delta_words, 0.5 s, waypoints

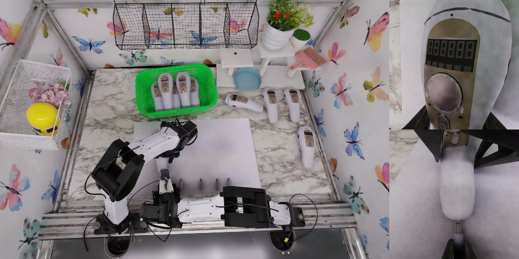R -113 869 186, -24 57 79, 97 15 19, 9. L -131 853 307, -44 89 14, 89 42 18, 55. Camera 894, 1 90 44, 100 -2 0

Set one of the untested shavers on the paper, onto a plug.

R left 3 down 4 tipnear 1 close 9 L close 40
